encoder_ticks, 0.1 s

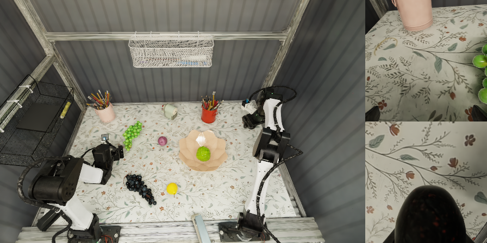R joints -19 143 139 -79 -11 -41, 494 -435 80, 19 15 -97, 40 -92 -7, 51. L joints -5 100 25 47 -18 -1, 400 322 43, 87 23 -44, 19 -97 -14, 97. Camera -123 -59 878, 63 -1 -77, -3 -100 -1
1833,3672,3634,1154,1919,1583,51,1996,3190,2338,2585,1846,2037,97

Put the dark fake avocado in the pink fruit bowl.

1831,3657,3654,1157,1925,1580,47,1996,3190,2338,2585,1846,2037,97
